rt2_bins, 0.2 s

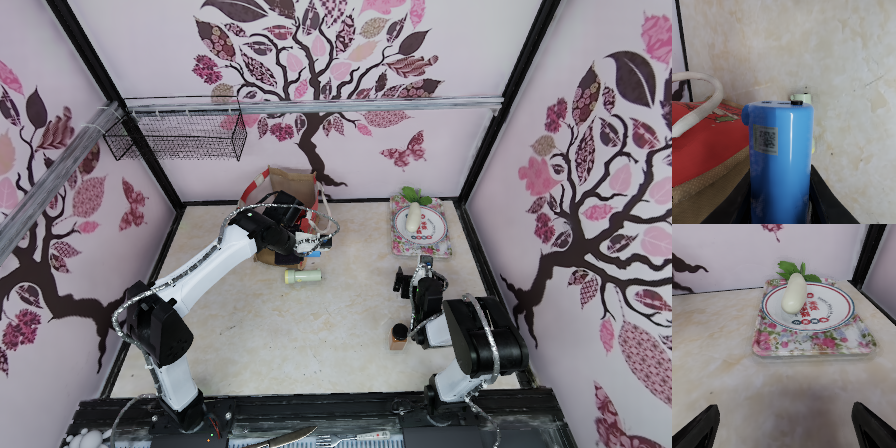R 360 -306 89, 94 -9 -34, -10 -99 -3, 93. L 364 40 212, 36 -26 -90, -93 0 -37, 35. Camera -128 -59 913, 64 0 -77, -2 -100 -1

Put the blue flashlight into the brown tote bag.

0 128 128 128 128 128 128 0 160 133 164 116 97 125 255
